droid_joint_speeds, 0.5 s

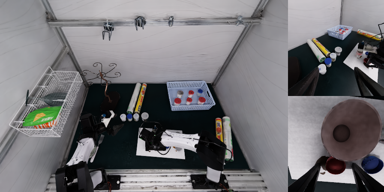R joints 61 110 71 -46 9 60, 195 -4 17, 17 0 -99, 0 -100 0, 74. L joints 13 70 32 2 64 33, 309 223 168, 55 -79 -26, -82 -58 1, 85. Camera -83 62 905, 62 0 -78, -1 -100 -1

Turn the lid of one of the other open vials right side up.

[0.00, -0.01, 0.01, -0.02, 0.00, 0.00, 0.64, -0.02, 0.00, -0.01, 0.02, 0.00, -0.01, 0.09]
